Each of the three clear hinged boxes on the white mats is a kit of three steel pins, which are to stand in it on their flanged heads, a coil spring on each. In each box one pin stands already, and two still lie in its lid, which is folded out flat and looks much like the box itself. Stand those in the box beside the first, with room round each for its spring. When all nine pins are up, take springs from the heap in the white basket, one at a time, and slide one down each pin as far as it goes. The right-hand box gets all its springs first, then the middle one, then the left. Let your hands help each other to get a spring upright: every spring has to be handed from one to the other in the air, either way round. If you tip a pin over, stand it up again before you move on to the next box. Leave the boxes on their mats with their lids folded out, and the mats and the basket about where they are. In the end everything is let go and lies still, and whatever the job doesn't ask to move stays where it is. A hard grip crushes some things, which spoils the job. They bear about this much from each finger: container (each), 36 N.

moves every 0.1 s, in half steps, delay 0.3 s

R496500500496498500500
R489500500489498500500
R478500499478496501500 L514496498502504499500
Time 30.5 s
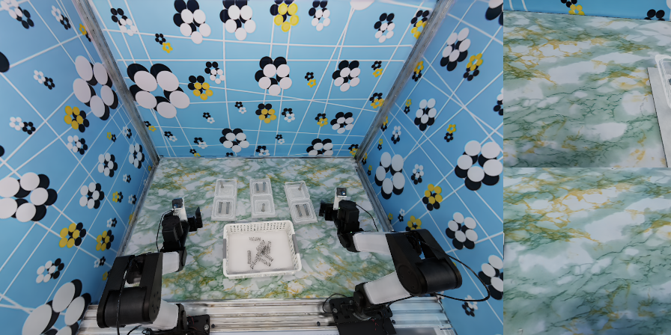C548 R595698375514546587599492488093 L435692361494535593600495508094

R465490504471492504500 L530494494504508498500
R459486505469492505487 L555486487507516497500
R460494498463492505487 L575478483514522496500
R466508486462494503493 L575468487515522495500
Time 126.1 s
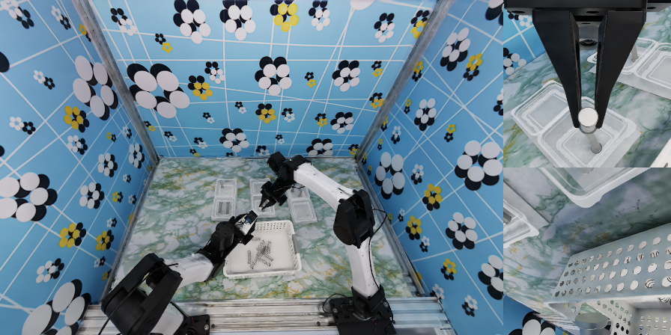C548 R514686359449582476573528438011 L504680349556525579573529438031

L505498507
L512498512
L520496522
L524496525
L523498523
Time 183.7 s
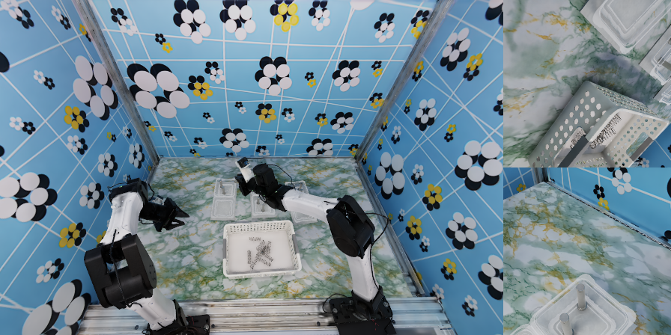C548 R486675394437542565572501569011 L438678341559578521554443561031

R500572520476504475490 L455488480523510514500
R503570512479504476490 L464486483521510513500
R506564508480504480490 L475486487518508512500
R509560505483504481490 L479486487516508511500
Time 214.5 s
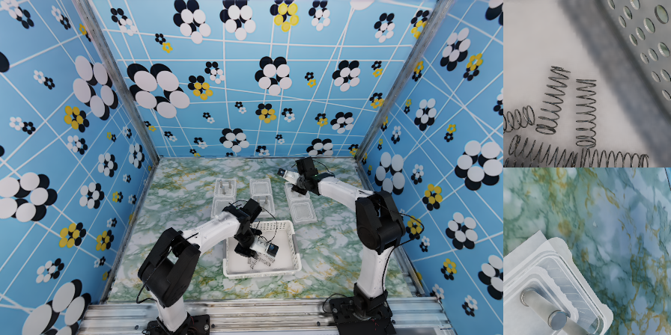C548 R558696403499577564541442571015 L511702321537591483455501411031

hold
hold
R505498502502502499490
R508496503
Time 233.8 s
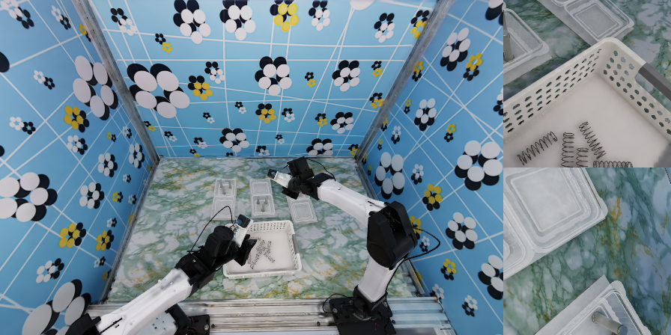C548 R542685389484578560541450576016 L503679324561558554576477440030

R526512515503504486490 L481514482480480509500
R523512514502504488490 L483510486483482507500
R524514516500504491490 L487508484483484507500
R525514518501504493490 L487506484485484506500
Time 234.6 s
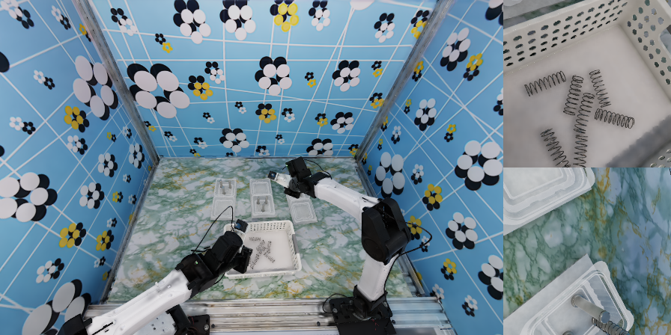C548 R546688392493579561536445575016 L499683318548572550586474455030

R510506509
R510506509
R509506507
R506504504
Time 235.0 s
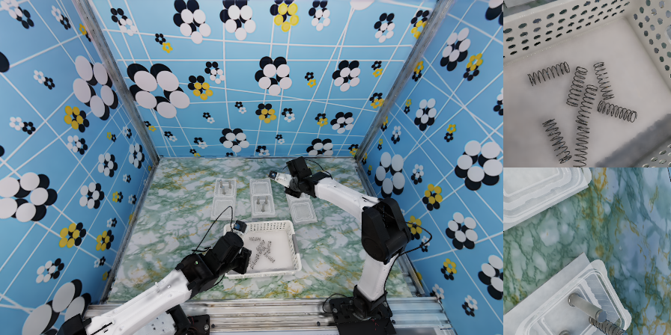C548 R547688393493579561536444575016 L498684317545574549587474459030

R503502501
hold
hold
hold
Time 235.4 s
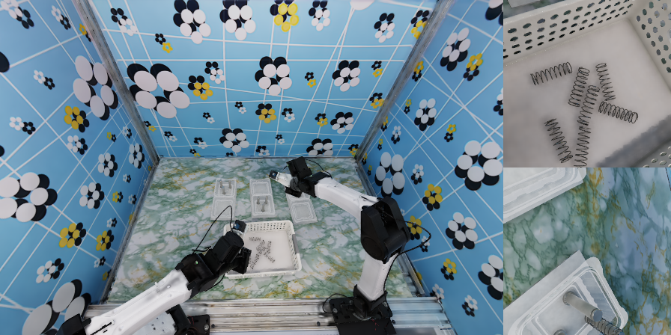C548 R548688394495578562536443574016 L498683317545574550588474460030

hold
hold
hold
L500506500496498502500
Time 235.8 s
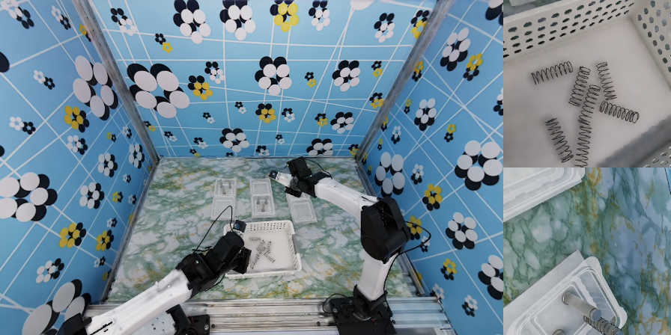C548 R548688394495578562536443574016 L498683317544575549588474460030

L500510500493494503500
L499526498483488507500
L497536499476482510500
R500506504 L493548499468474512500
R500512509501498502490 L490554498464470513500
R501524517503496501490 L489556494462470514500
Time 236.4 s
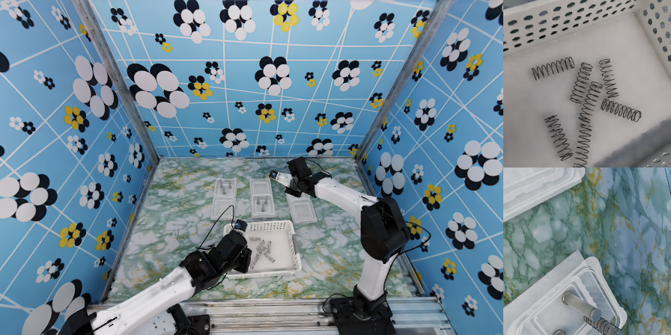C548 R548688394495578562536443574016 L498685317541578547590474464030

R501526523505496502490 L487552495464472513500
R501528522 L486542493472476510500
R498524516 L487534490475480508500
R496518511 L487528490479482507500
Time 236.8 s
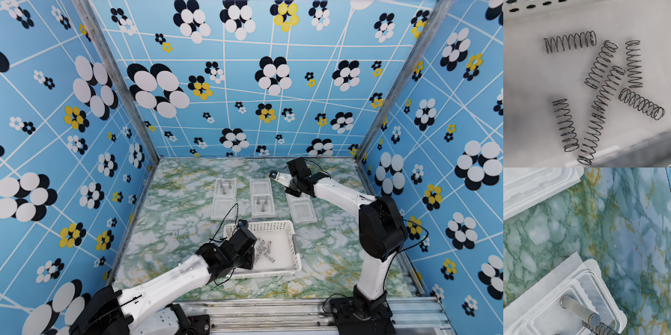C548 R548690396496578563536443574016 L499693317530588537595476480030

R497514508 L490526491479484507500
R496514506 L490526491479484507500
R497514503 L488524492483488505500
R499512503 L488524492483488505500
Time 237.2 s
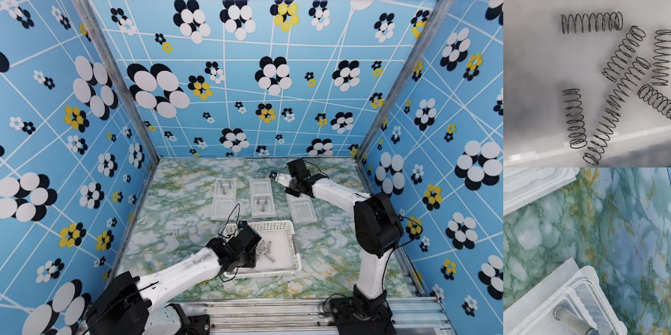C548 R549694399496577564536441573016 L499698317522593530597479492030

R498510501 L486524493483488505500
R500508500 L488520492485490505500
R497508499 L488514492488492503500
R497508497 L488508492492496501500
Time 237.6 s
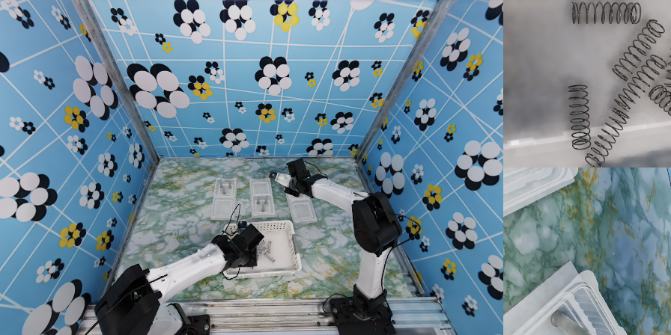C548 R549695399495576564536441573016 L499700317519595526598481497030

R498508496 L489508494493496503500
R498506496 L489508494493498503500
R498506496 L489508494493498503500
R499504498 L489508494494498502500
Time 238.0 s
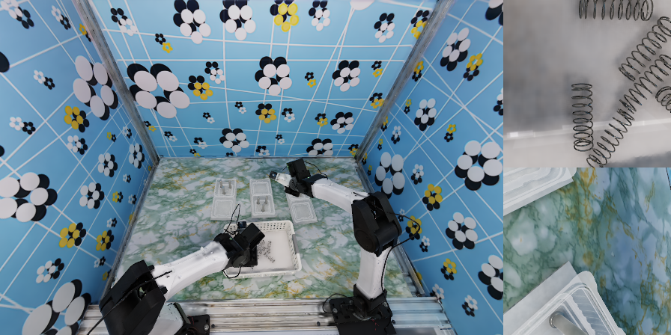C548 R549695400495576565536441572016 L498701317518596523598482500030

L493506494
L496504495
L497504497
L497504497
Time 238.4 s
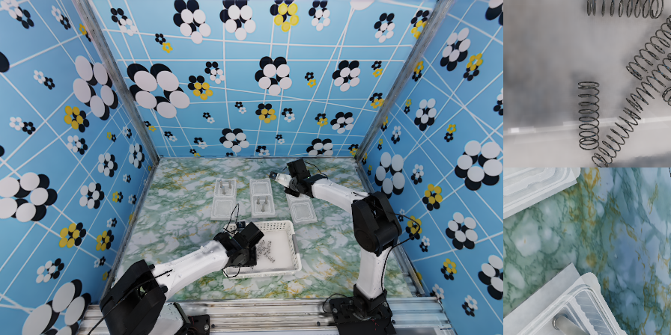C548 R549695400494577564535442573016 L497702316517596521598482501030

L497502499
L497504499
L497502499
L497502499
hold
L497502499
L499502498
L499502498
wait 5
R504500500
R510500502503502501490
R512500503
R513498505503504501490
R509492507501510506490
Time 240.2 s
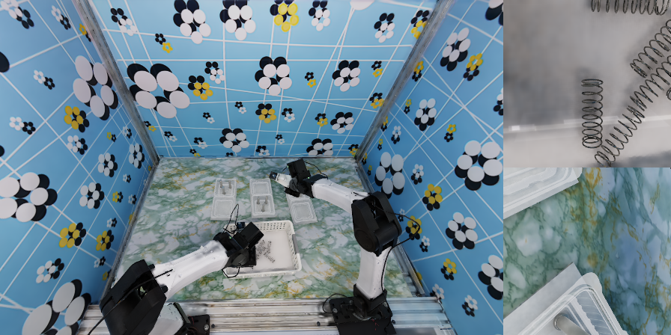C548 R549696400494577564535442573016 L497702316517596521598483502030

R507494506501514513490
R505492507501524522490
R506494508499530527490
R504492509499538533490
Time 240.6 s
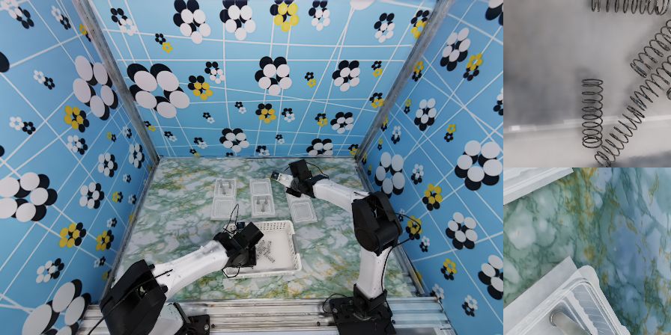C548 R551697400495577564538442572016 L497702316517596521598483502030

R503492507499542538490
R503494507497544543490
R505496507497546543490
R506498504495548544490
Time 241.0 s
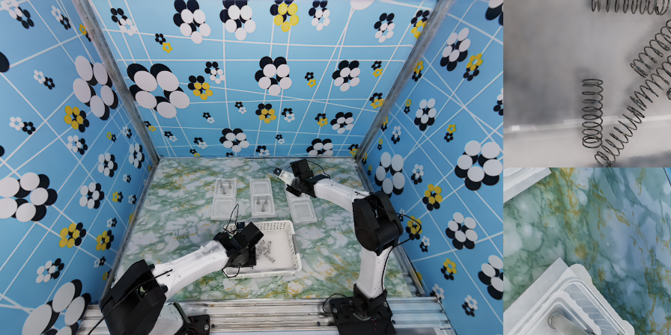C548 R552696401496576565553447566016 L497702316517596521598483502030

R503500503495548544490
R503502503493548544490
R505504502493546544490
R507508501491546545490
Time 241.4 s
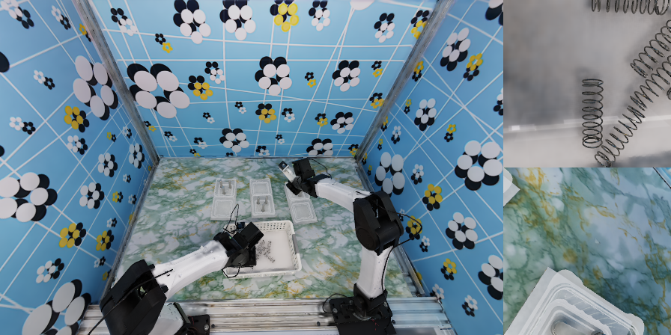C548 R554695403496575566576460551016 L497702316517596521598483502030

R506510499491546545490
R506512499490548543490
R508514499490548543490
R508518499489540535490
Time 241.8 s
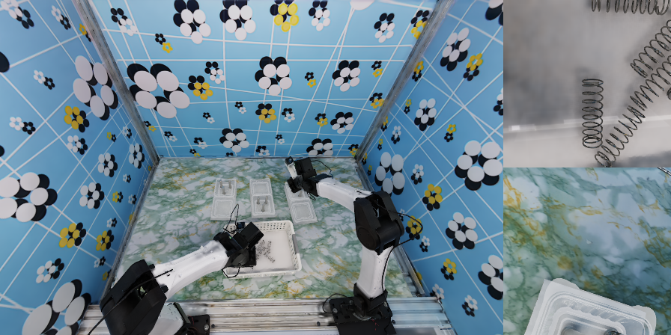C548 R555695404495575566590475535016 L497702316517596521598483502030

R506520499492532527490
R504518498492520517490
R499518498493512509490
R497516499496508506490
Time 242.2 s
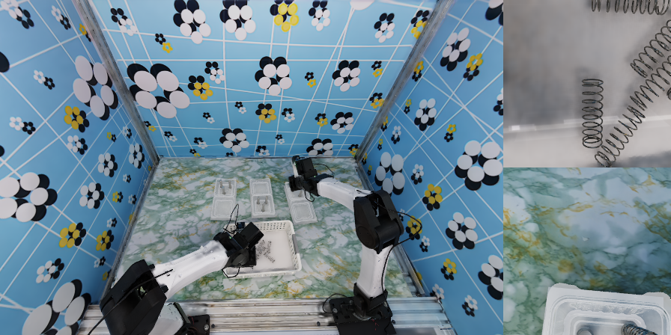C548 R556697404494577564598493517016 L497702316517596521598483502030

R497514499497506503490
R498512501
R498514501497504503490
R498516501
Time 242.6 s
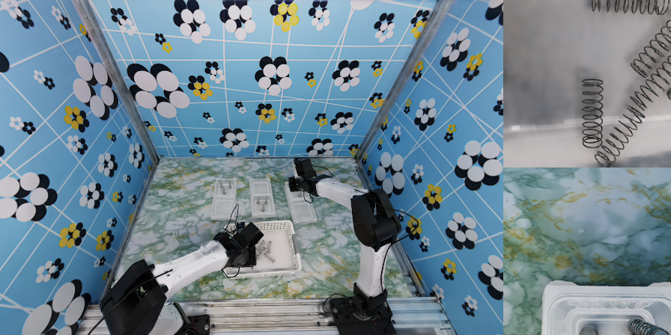C548 R557701403495579561599498511016 L497702316517596521598483502030

R498518501496502502490
R499516503
R499510503
R498502505
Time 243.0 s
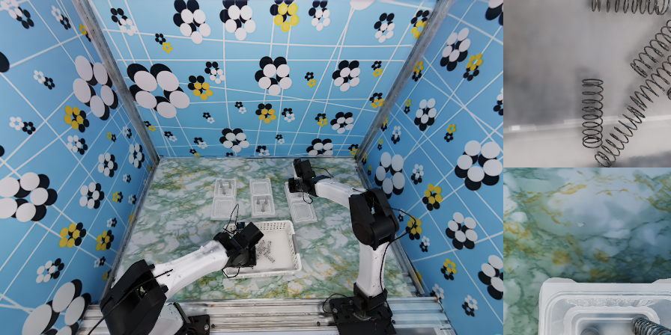C548 R557704403495580560599498511016 L497702316517596521598483502030

R498496505
R498494505
R498494505
R498494505
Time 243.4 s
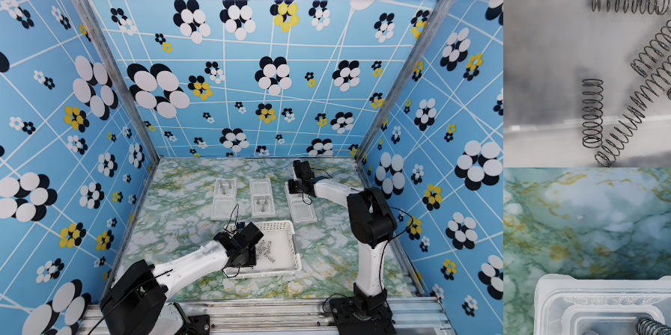C548 R557706403495581559599498511016 L497702316517596521598483502030

R498494505
R497494503
R499496503
R499496503
R499496503
R498496501
R499496503
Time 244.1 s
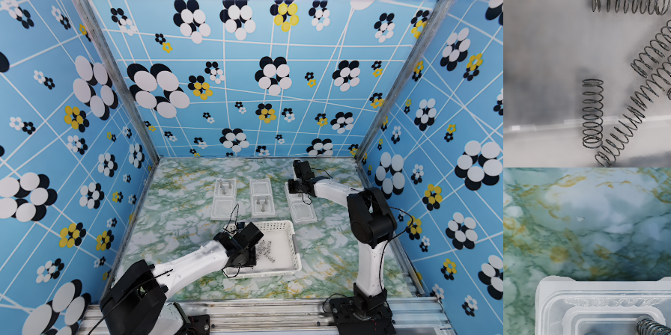C548 R557706403495581559599499510016 L497702316517596521598483502030

hold
hold
hold
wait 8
R499500498500500500514 L503512507
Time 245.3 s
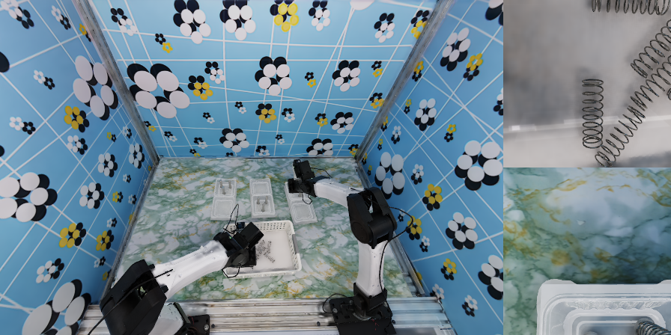C548 R556705404495580560600499510016 L497702316517596521598483502030

R501500497500500500506 L506524513
R501500497500500500509 L509544520
R501498497 L512554528
R500478500504500500500 L514548527
R500458500508500503500 L515536524506502493500
R498428501515500504500 L515518520508502492500
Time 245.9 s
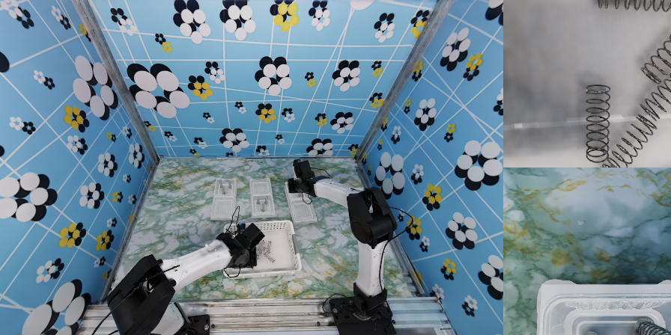C548 R556705404495580560600499510025 L497709317514597519599485503030

R496400502520500506500 L511514515505502496500
R496390502523500508500 L505512511
R491396480518500505500 L505506511
R487412460510500502500 L505502511
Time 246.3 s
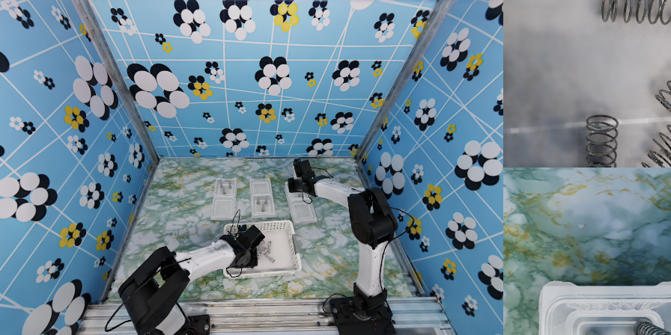C548 R556701404494578562600500510025 L498714318515597520599484503030

R489440459 L502500510
R486470443494500496500 L501500508
R492498436486502493500 L501500508
R494508431483504492500 L501500506
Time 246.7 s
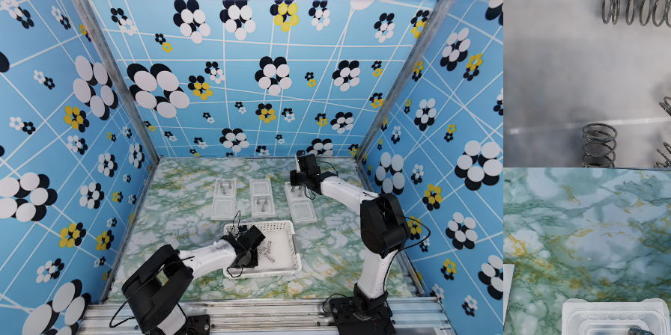C548 R555687404491572569599503510025 L499715319515597520599484503030

R495508433483504492500 L501500506
R499502442486504493500
R506498454491504493500
R509500459491504493500
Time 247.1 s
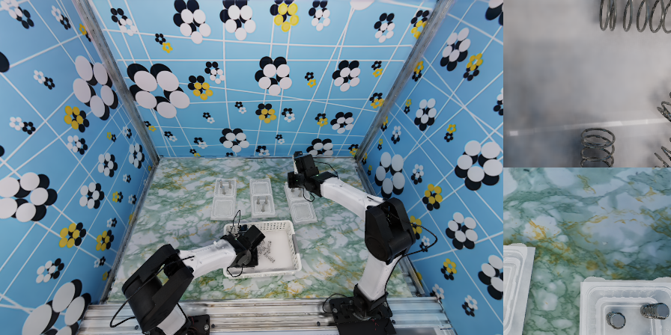C548 R551685396491575565599502511025 L499715320516597521599483502030

R507498462493504494500
R505498461493502494500
R502498460493502494500
R504498459493502494500
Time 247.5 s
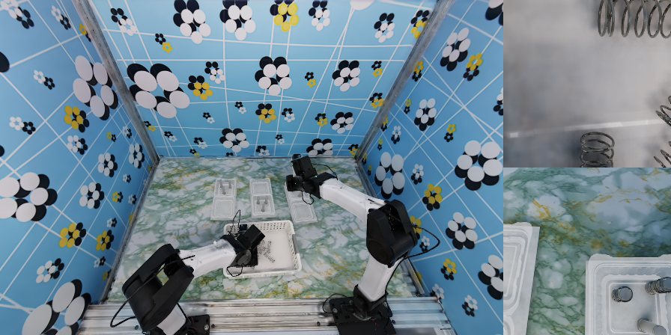C548 R550685393492578563599501511025 L499715320516596521599483502030

R506498463493502494500
R509498470496504495500
R511498476498504494500
R510496478
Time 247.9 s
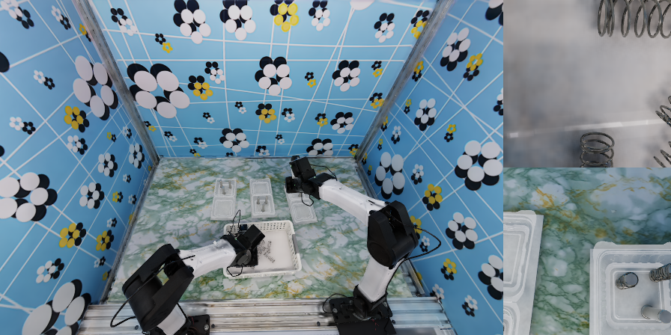C548 R549685390493579561599501511025 L499715320516596521599483502030

R510496478
R508496479
R508494483
R505496491
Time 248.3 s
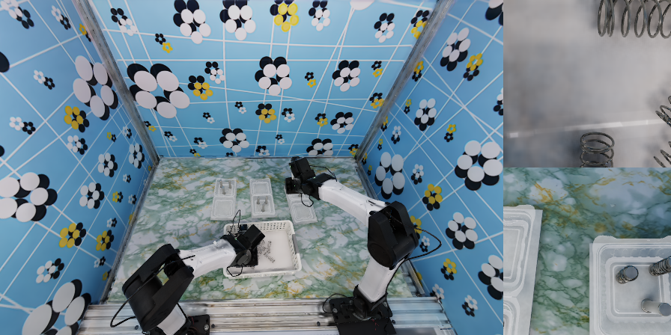C548 R549686388494580560599500510025 L499715320516596521599483502030

R505502496
R501506497
R500504500
hold
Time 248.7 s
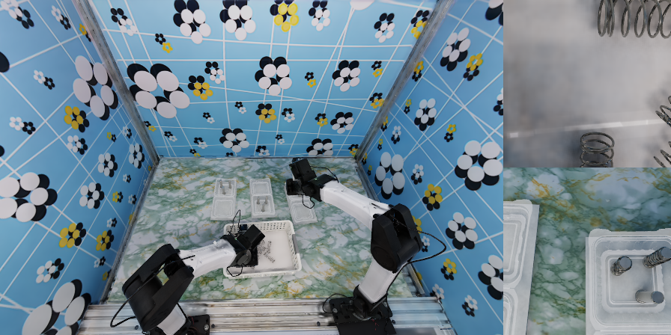C548 R550684387495580560600499509025 L499715320516596521599483502030

hold
hold
L500500500499500498470
L500500500499500498470
L499500498500500500486
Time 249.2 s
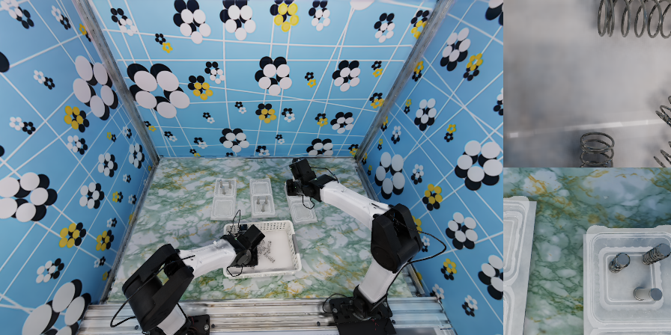C548 R550685386496580560600498509025 L499715320516596521599483502030

L501500497500500500486
L501500497500500500486
L502494499503500497490
L504488500
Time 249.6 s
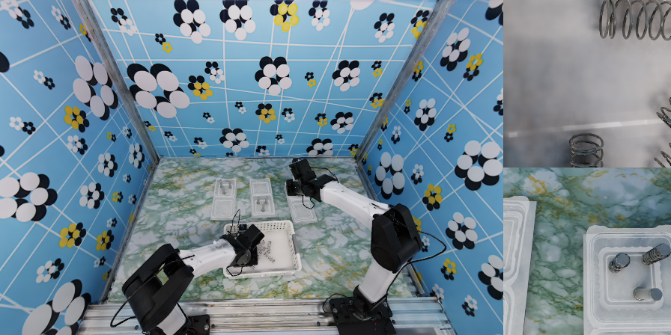C548 R550685386496580560600498509025 L499715320516596521599483502015

L508470503509502492490
L512450508512502488490
L517424510520502480490
L519406514525502476490
L515426509518502481490
R495498498498494501500 L511426506518500481490
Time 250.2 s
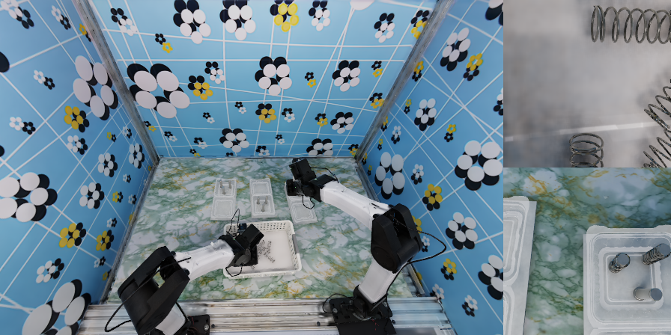C548 R550685386496580560600498509025 L500710321521595525598478501015

R491496493496490502500 L509426505518502481490
R489494490496488502500 L511420504522502480490
R482486477490478502500 L515416515530502478490
R472478466486466504500 L517422525535502480490
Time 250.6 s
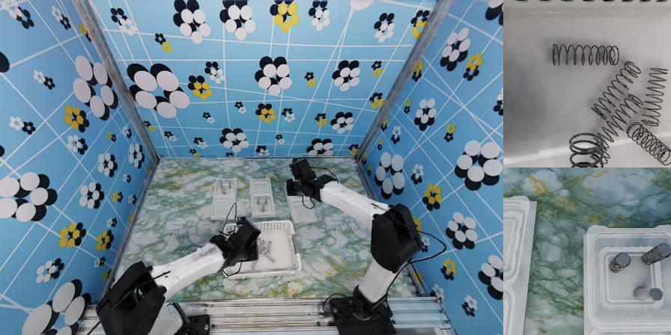C548 R550685386495581559599499510025 L502699323530589535595468498015

R463468455482456503500 L521440543544500485490
R459464446480450504500 L527450558551500487490
R456462438478446505507 L532458569558500488490
R456464434478444505507 L535456576562500488490
